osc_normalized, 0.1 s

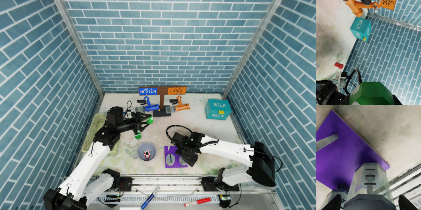R 122 -104 90, 1 1 -100, -68 -73 -2, 72. L 257 104 303, 46 -84 -29, 37 -11 92, 46. Camera -128 61 883, 64 -1 -77, 0 -100 1

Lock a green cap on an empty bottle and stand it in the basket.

[-0.001, -0.001, -0.005, -0.005, 0.001, -0.001, -0.53, 0.000, 0.000, 0.000, 0.000, 0.000, 0.000, 1.00]
